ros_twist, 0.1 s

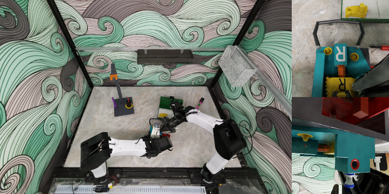R 231 -31 121, -25 77 -58, -94 -34 -4, 5. L 216 -5 90, 74 -11 -66, -16 -99 -1, 10. Camera -123 49 879, 64 1 -77, 0 -100 0

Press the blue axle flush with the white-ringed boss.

right_twist: {linear: {x: 0.003, y: 0.005, z: 0.001}, angular: {x: 0.00, y: 0.00, z: 0.00}}
right_gripper: {position: 0.005}
left_twist: {linear: {x: 0.000, y: 0.000, z: 0.000}, angular: {x: 0.00, y: 0.00, z: 0.00}}
left_gripper: {position: 0.000}
